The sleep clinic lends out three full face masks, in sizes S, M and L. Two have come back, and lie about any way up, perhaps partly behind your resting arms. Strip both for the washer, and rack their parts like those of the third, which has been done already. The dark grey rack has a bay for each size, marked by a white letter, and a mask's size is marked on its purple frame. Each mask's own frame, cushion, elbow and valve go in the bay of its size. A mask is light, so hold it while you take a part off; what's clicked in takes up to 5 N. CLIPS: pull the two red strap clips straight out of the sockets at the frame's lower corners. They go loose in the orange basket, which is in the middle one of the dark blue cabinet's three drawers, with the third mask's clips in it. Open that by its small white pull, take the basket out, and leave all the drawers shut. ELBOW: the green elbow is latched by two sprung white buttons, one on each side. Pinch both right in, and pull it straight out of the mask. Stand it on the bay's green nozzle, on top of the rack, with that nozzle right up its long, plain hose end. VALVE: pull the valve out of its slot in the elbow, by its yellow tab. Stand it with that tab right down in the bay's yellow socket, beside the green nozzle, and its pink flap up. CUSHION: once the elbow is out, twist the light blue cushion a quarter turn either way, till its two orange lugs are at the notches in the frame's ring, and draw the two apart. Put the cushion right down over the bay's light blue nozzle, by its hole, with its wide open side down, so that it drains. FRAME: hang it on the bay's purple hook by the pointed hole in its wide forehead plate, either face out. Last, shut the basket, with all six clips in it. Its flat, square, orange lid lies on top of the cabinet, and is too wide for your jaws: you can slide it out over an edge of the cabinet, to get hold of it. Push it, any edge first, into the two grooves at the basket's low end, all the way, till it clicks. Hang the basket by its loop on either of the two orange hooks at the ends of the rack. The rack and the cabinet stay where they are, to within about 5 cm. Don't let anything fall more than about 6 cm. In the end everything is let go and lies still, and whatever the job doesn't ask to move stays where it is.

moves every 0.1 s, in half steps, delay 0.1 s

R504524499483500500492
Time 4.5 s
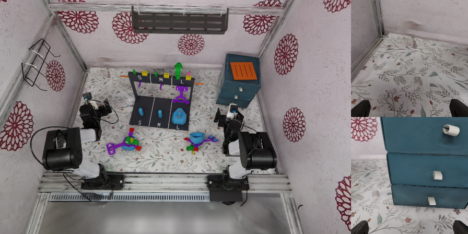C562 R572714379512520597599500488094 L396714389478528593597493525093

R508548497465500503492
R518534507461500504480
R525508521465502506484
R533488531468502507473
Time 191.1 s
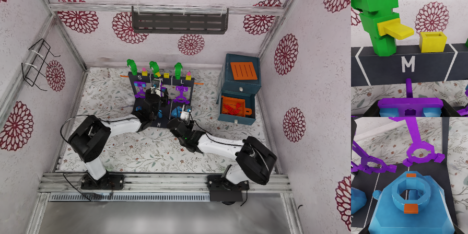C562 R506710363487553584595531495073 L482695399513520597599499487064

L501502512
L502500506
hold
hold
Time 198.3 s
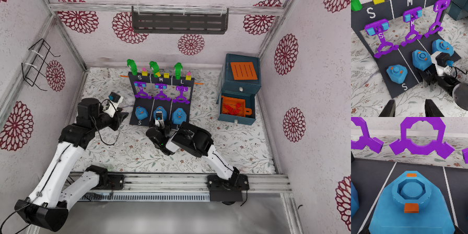C562 R480737377495525597600501505073 L446681354545555570584500446036

hold
hold
hold
hold
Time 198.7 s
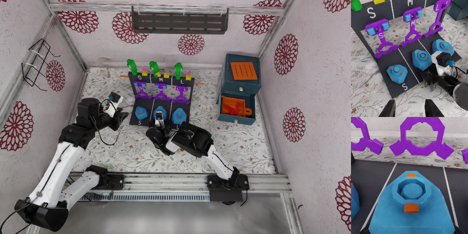C562 R480736377495525597600502505073 L446681354545555570584500446036

hold
hold
R506504501497502500516
R512508499498506497516
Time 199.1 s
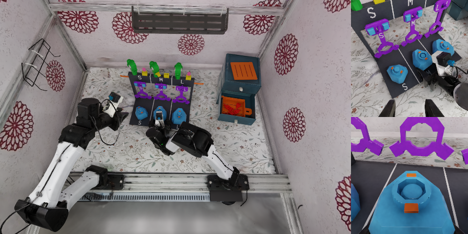C562 R480736377495525597600503505074 L446681354545555570584500446036

R512496476496504495514
R513484453494502489500
R507456435493492488500
R499424428495484486500
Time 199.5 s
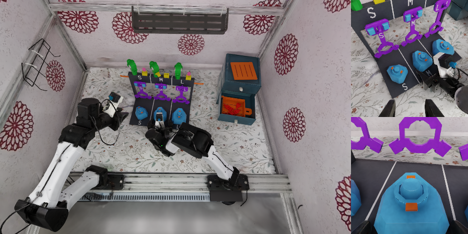C562 R480736374495526596600502505088 L446681354545555570584500446036

R502402466496482488488
R506404501495482484487
R512414526493478478492
R520422540491476472500
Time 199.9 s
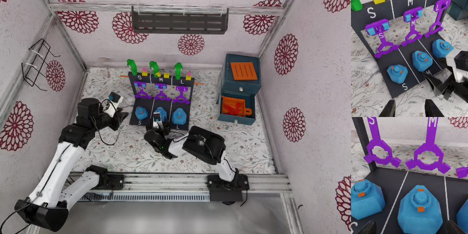C562 R478721368487525596599502513076 L446681354545555570584500446036

R519416543495478476500
R513408540498478481500
R498430524497476482486
R490458510495474479486
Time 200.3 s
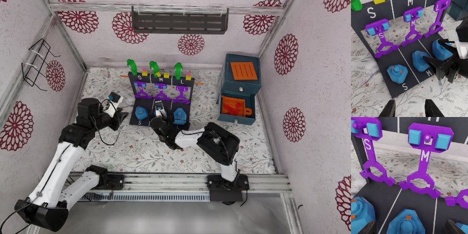C562 R481709376482527595598495520072 L446681354545555570584500446036

R489464508493472478492
R492454516492470479500
R503418535496474488500
R511390549503480498500
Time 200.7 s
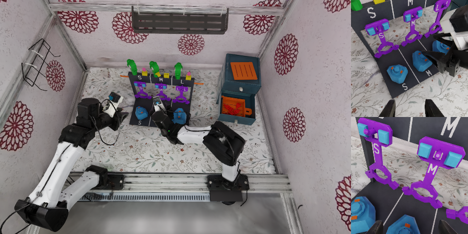C562 R480705379475532591594488531062 L446681354545555570584500446036

R503416528500478497486
R492458503494474492486
R482474493487464492493
R482466499485458496500
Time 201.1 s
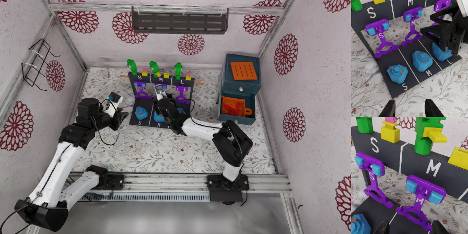C562 R481694386468532589592488537048 L446681354545555570584500446036

R502414526488460511494
R523372545494464522494
R533362545498472524489
R532374533503476520492
